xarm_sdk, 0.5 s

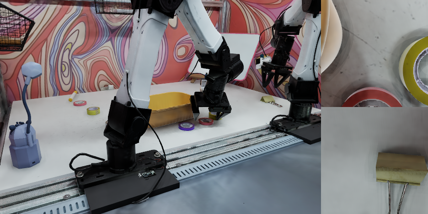R 213 -417 82, 12 11 -99, -13 -98 -12, 58. L 159 -48 21, 42 -15 -89, -38 -92 -2, 72. Camera -461 437 320, 85 -42 -32, -45 -89 0
right.set_servo_cartesian([213.0, -416.6, 82.4, -173.0, -6.2, -8.0])
right.set_gripper_position(532)
left.set_servo_cartesian([158.6, -48.5, 20.5, -178.7, -26.8, -23.0])
left.set_gripper_position(663)

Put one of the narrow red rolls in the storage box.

right.set_servo_cartesian([213.0, -416.6, 82.6, -173.0, -6.2, -7.9])
right.set_gripper_position(520)
left.set_servo_cartesian([159.5, -47.4, 15.5, -179.4, -26.3, -23.6])
left.set_gripper_position(658)
